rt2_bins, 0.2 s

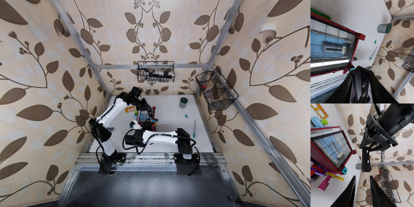R 207 4 270, 96 -16 -22, 16 -30 94, 31. L 333 16 264, 16 -59 -79, 30 -74 61, 35. Camera -140 -64 896, 64 2 -77, 1 -100 -2

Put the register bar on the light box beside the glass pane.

0 135 128 126 128 128 127 164 128 128 128 128 128 128 255
